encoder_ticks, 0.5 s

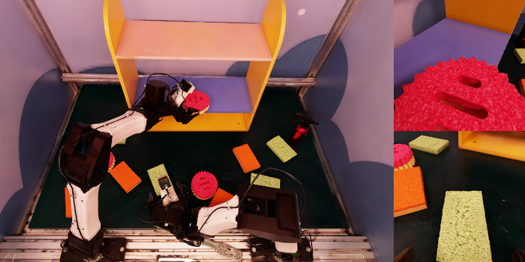R joints 82 111 48 21 47 33, 185 88 58, 80 38 -45, 43 -90 -1, 97. L joints -24 118 84 8 31 14, 488 -9 178, 48 -79 -38, -85 -52 0, 85. Camera -104 -4 857, 57 -2 -82, 0 -100 3
2983,3308,2595,2289,2584,2427,97,1779,3388,3002,2143,2405,2209,85

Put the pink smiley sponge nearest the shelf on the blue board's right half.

2983,3308,2595,2289,2584,2427,97,1751,3474,3117,2127,2377,2187,70
